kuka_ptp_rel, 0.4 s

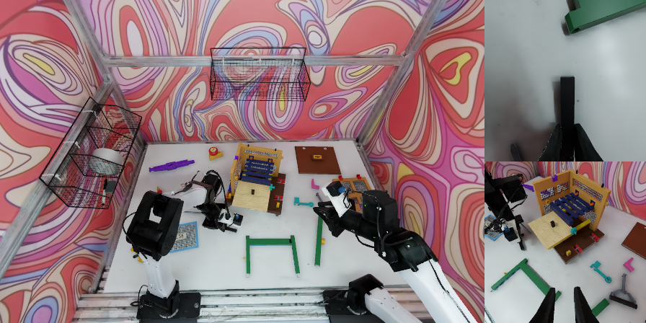R joints 20 40 47 -41 -18 -11, 218 -174 260, 65 55 -52, 64 -77 -2, 19. L joints -21 107 61 -44 21 90, 270 138 18, -13 -34 -93, -94 33 1, 11. Camera -119 63 905, 63 -1 -77, -2 -100 -1

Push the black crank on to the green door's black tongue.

R: GRIP(18.1)
L: PTP_REL {A1 0.08, A2 -3.03, A3 4.81, A4 -7.92, A5 -0.05, A6 0.05}
L: GRIP(0.0)
